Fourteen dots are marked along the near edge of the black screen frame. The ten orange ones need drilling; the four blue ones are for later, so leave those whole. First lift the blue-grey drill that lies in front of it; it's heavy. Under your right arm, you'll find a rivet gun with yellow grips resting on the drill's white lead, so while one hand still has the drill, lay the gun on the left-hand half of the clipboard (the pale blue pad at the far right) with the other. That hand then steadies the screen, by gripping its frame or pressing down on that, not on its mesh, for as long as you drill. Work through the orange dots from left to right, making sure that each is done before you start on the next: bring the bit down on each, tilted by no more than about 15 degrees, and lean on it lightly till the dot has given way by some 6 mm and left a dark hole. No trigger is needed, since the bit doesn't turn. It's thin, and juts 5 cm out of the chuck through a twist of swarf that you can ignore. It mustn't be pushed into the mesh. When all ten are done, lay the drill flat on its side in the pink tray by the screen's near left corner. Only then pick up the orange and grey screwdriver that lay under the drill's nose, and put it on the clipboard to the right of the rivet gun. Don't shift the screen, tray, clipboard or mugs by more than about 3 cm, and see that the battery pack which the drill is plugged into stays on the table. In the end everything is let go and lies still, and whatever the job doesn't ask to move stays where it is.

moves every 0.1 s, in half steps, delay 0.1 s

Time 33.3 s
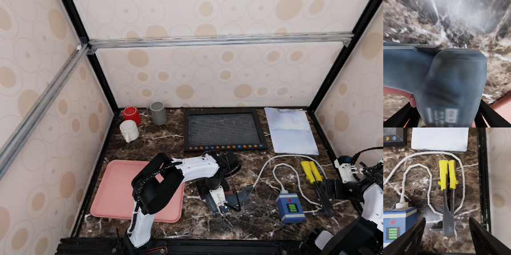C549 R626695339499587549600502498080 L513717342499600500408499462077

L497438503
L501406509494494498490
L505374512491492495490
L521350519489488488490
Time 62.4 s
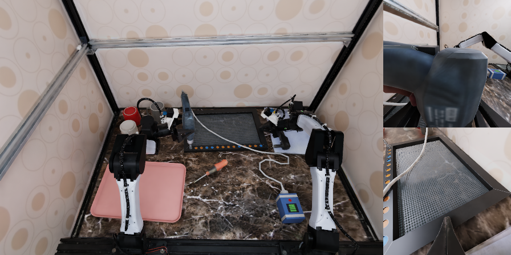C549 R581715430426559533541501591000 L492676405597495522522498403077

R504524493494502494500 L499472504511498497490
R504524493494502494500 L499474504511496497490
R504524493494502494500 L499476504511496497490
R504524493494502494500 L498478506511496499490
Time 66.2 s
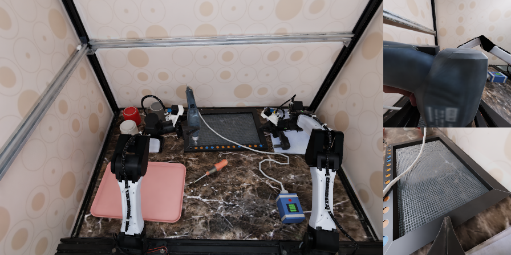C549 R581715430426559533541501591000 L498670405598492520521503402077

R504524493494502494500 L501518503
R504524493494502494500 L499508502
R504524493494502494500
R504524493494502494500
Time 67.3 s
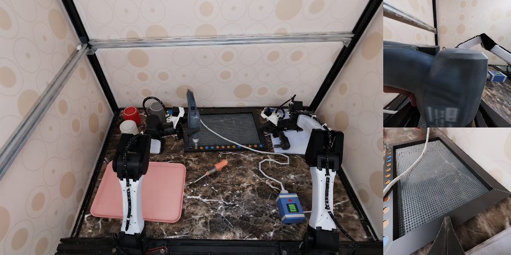C549 R581715430426559533541501591000 L498674405598493521521500402077

R504524493494502494500 L501532503491500501490
R504524493494502494500 L501532503493500502490
R504524493494502494500 L501530503493500502490
R504524493494502494500 L502530501493500502490
R504524493494502494500 L502530501493500502490
R504524493494502494500 L502530501493500502490
R504524493494502494500 L502530501493500502490
R504524493494502494500 L502530501493500502490
R504526493494502494500 L502528501493500502490
R504524493494502494500 L502526501493500502490
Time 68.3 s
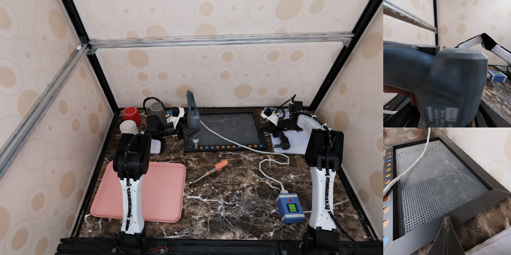C549 R581715430426559533541501591000 L498675406598493521521499402077

R504524493494502494500 L501522498495502503490
R504524493494502494500 L501518496
R504524493494502494500 L501514496
R504524493494502494500 L501514496
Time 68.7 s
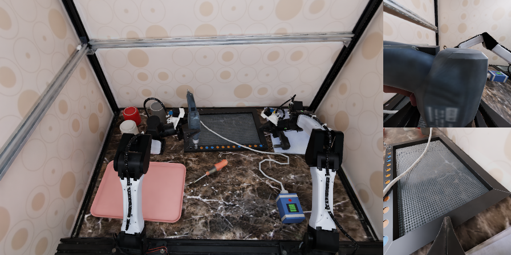C549 R581715430426559533541501591000 L498676406597493521521498402077

R504524493494502494500 L501514496
R504524493494502494500 L501514496
R504524493494502494500 L501514496
R504524493494502494500 L501514496
R504524493494502494500 L501512496
R504524493494502494500 L501512496
R504524493494502494500 L499512497
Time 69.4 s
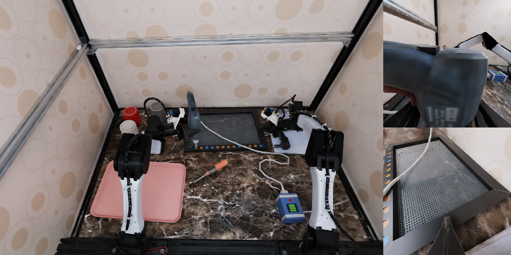C549 R581715430426559533541501591000 L499676406598493521521498402077

R504524493494502494500 L499512497
R504524493494502494500 L499512497
R504524493494502494500 L498512499
R504524493494502494500 L498512499
R504524493494502494500 L497486497503498499490
R504524493494502494500 L497462497511498499490
R504524493494502494500 L497464497509498499490
R504524493494502494500 L497464497509498499490
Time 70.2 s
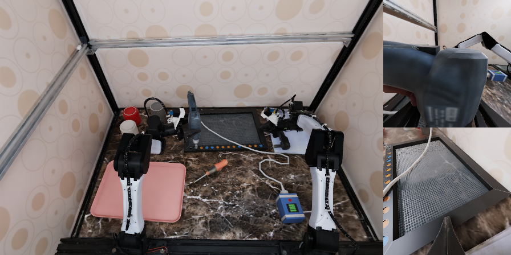C549 R581715430426559533541501591000 L499676406598493520520499402077

R504524493494502494500 L497464497509498499490
R504524493494502494500 L495464496509498499490
R504524493494502494500 L495464496509498497490
R504524493494502494500 L494464498509498497490
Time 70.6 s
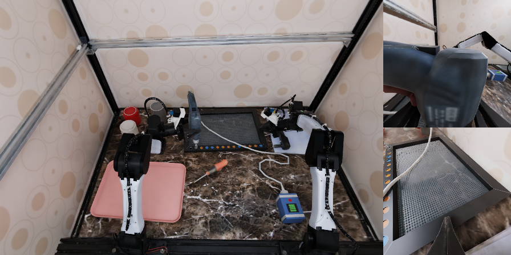C549 R581715430426559533541501591000 L499676406598494520520499402077

R504524493494502494500 L494466498509498497490
R504524493494502494500 L495466496509498497490
R504524493494502494500 L495466496509498497490
R504524493494502494500 L497468497509498499490
R504524493494502494500 L497468497507498498490
R504526493494502494500 L499470497507498498490
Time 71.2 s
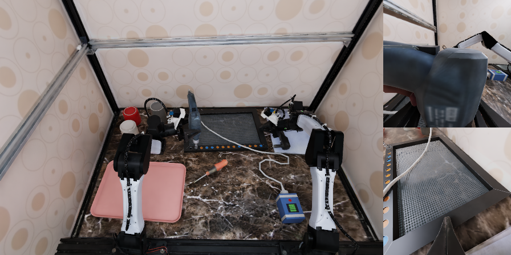C549 R581715430426559533541501591000 L499676405598494520520500402077

R504524493494502494500 L500470500505498497490
R504524493494502494500 L500470500
R504524493494502494500 L499472502
R504524493494502494500 L499474502
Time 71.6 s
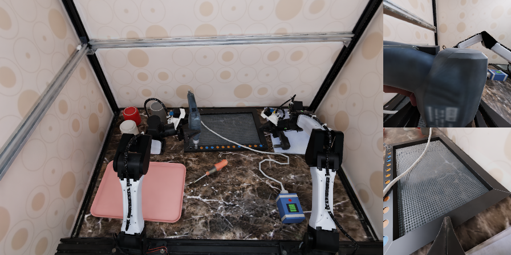C549 R581715430426559533541501591000 L499675405598494521521500402077

R504524493494502494500 L499480502
R504524493494502494500 L499488504
R504524493494502494500 L499494504
R504524493494502494500 L499496504
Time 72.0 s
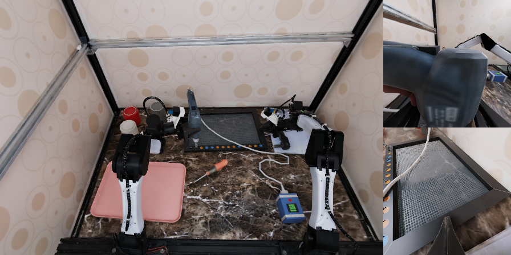C549 R581715430426559533541501591000 L499673405598493521521501402077

R504524493494502494500 L501496503
R504524493494502494500 L501496503
R504524493494502494500 L499496502
R504524493494502494500
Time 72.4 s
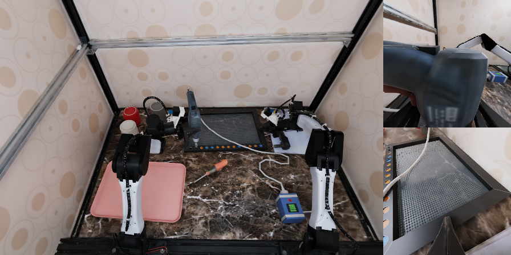C549 R581715430426559533541501591000 L499673405597493521521501402077

R504524493494502494500
R504524493494502494500
R504524493494502494500
R504524493494502494500
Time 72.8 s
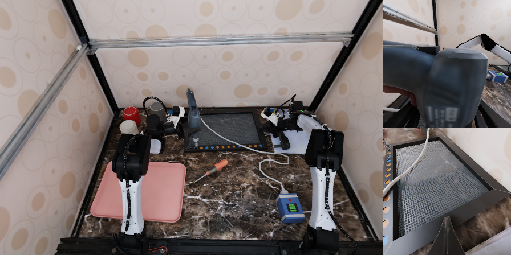C549 R581715430426559533541501591000 L499672405597492521521502402077

R504526493494502494500
R504524493494502494500
R504524493494502494500 L513502500500502500490
R504524493494502494500 L521504499
R504524493494502494500 L523504499498504499490
R504524493494502494500 L528508498
